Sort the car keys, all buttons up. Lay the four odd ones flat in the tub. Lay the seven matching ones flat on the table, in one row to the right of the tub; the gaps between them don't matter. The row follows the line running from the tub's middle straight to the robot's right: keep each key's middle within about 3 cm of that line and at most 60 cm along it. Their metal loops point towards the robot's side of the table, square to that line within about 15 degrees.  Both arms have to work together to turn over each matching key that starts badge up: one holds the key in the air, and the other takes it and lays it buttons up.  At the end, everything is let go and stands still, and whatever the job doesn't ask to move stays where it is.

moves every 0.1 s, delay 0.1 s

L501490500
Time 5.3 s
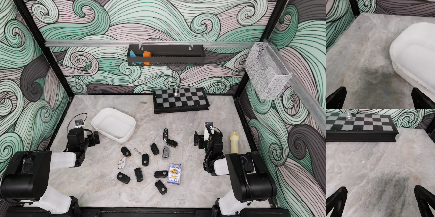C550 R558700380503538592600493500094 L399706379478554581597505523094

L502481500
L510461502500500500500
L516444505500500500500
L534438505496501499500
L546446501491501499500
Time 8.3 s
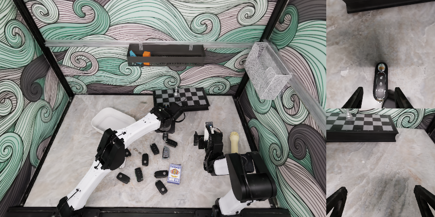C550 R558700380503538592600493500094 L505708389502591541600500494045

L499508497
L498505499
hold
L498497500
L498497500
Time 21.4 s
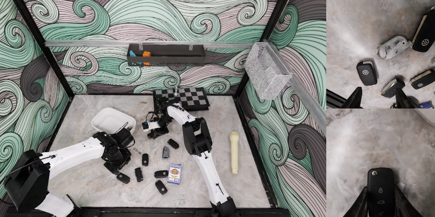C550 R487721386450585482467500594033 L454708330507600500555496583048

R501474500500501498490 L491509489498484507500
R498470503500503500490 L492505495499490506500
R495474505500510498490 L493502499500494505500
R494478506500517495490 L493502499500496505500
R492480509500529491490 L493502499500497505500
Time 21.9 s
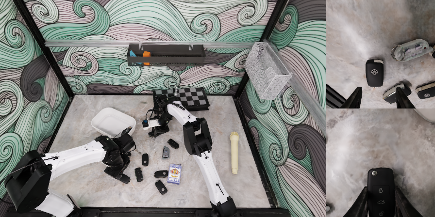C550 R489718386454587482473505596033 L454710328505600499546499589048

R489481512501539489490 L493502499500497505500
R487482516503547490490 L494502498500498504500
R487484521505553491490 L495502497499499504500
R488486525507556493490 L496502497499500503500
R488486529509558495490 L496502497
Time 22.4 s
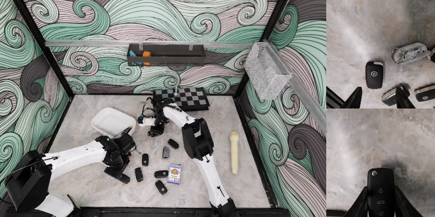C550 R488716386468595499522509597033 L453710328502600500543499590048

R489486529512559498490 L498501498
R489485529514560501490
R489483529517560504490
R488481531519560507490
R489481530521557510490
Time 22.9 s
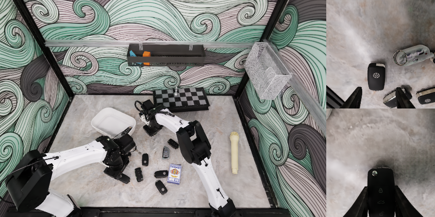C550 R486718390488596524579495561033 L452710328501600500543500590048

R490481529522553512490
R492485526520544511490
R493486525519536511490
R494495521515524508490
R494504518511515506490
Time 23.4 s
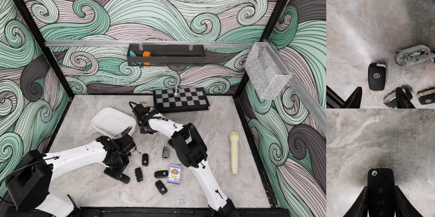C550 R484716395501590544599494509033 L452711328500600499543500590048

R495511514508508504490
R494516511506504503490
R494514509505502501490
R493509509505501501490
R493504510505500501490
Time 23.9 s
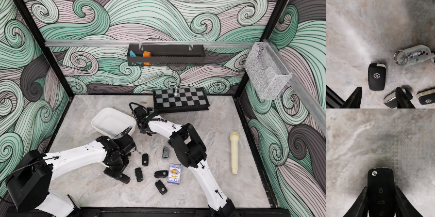C550 R484719396503588548600497499033 L452711328500600499543500590048

R493502509505500501490
R493503508504500501490
R494503508504500501490
R494503506503500501490
R495502505
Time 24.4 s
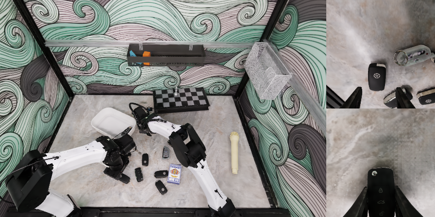C550 R483720398503587550600498498033 L452711328500600499543500590048

R497499504
R498497503
R499496502
R499497502
R499497502
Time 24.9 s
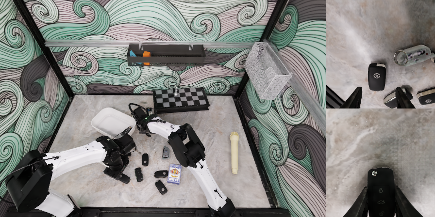C550 R483721398502586551600498498033 L452711328500600499543500590048

R499497501
hold
hold
hold
R501500499500500499514 L498509499500501500500
R501500499500500499513 L495518498500503500500
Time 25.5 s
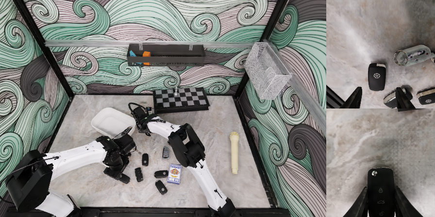C550 R482720399502586552600499498033 L452711327500600499543501590048

R501495499500500499512 L496525499
R501489499 L500526503
R500479499 L505519508502501497500
R501470498 L506512509503500497500
R504467494500499503500 L502509504
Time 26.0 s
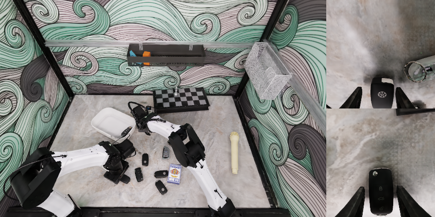C550 R482718399503585552600498498045 L450719326499600498546503589048

R507467489500498507500 L503504505
R510464483501498515500 L503501506502500498500
R509462480502497522500 L503500505
R509460480503496532500 L502500504
R508459481504495540500 L501500504
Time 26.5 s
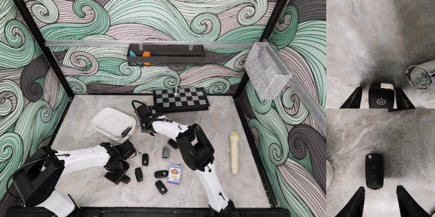C550 R487709391491586550599510500045 L450721326499600498546502589048

R505460479503494546507 L501500504
R500459478503493550507 L501500503
R495458477502491551500 L501500502500500499460
R494458475501489551500 L500499501500500499460
R493456473500487551500 L500498501500500500469
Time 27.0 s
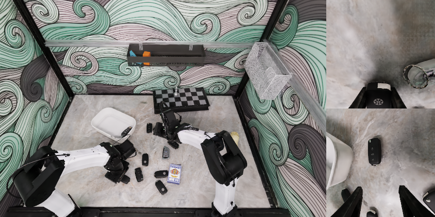C550 R496703382455575549585552499051 L451721327500600499546501589032

R495455470499485551500 L500497500500500500469
R495454467498483550500 L500489500500500500469
R496453464497481549500 L500481500
R496453464498480545500 L504465505502502495490
R497454464499480541500 L509452511504505490490
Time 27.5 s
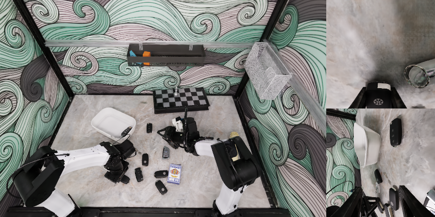C550 R499696371416538537540592496051 L451719327500600498546502589032

R496460466500481534500 L517446519508511479490
R497469468499482528500 L522448523510517471490
R497473471500485521500 L526455524514523464490
R498476475502488517500 L533458529519526460490
R497480477503490512500 L540460531525528456490
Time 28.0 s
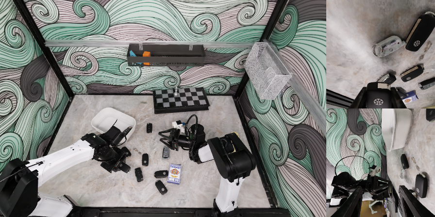C550 R497688364403510524509599494051 L455702336533594508554474580032

R495485479503492508500 L543462532529528455490
R496489482503494505500 L545461533533526455490
R498493485503495503500 L547456536537524454490
R499496487502496502500 L546454536538520457490
R500498488501496501500 L543454536538517460490
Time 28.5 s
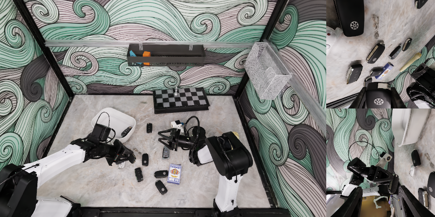C550 R496685362402503522502600496051 L466697346576563518546430554032

R500499488501496501500 L538455533537513464490
R500500488501496500500 L534454531535510466490
R500500490501496500500 L531453528534508469490
R500498493501497500500 L529452526533506470490
R500497496 L527454522530505473490
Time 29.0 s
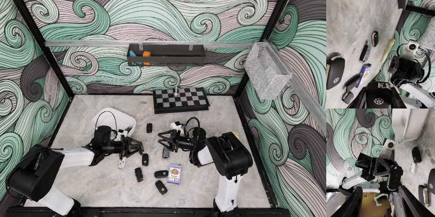C550 R496685360402503519502600495051 L476695356592532523525408530032

R500497498 L525456517528504476490
R500497500 L525459511523504481490
R500497500 L525461510521504484490
R500497500 L518463509517503488490
R500497500 L511468506514501490490
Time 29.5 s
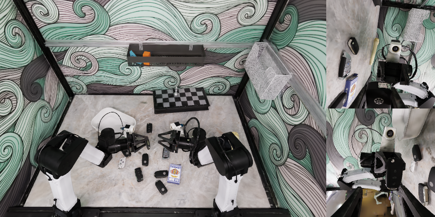C550 R496685359402503518502600495051 L484692362596511524508401513032

R500498501 L506473503511500493490
L505477502509500494490
L505480502507501495490
L505481502507501495490
L504483502506501496490
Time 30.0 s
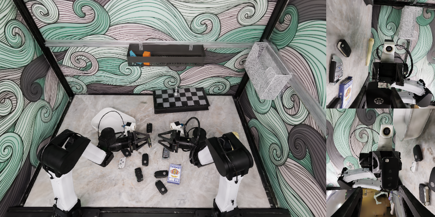C550 R496684359402502518502600496051 L485688362597506524504400507032

L503487501505500497490
L501492500503500498490
L500496500
hold
hold
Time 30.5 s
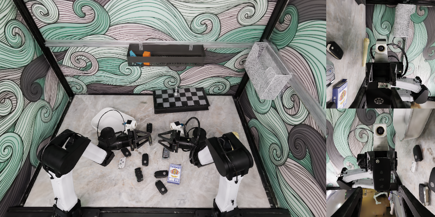C550 R496684359402502518502600497051 L486684363597501524500400502032

hold
hold
R492501497
R484501494
R477501493
R476501495
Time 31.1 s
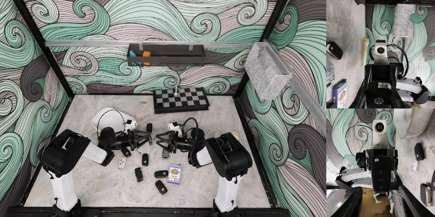C550 R493685357401503516502600497051 L486684363597501524500400502032

R483501500500503499500
R489501504500504499500
R495500506500504500500
R497499506500503500500
R499499505
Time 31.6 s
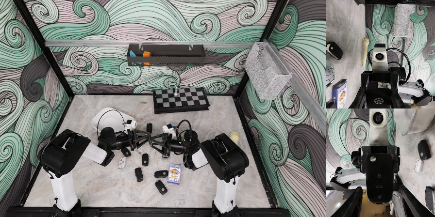C550 R487685355401503516503600497052 L486684363597501524500400502032

R499499505
R499499504
R499499504
R499500503
R499501502
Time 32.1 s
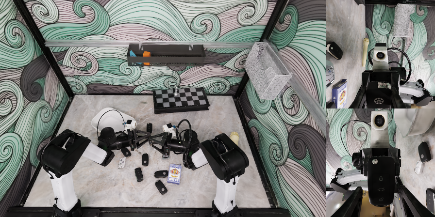C550 R486685356402503517503600497052 L486684363597501524500400502032

R500501501499500500460
R500502500499500500460
R500501500499500500468
R500501500499500500468
R500501500499500500468
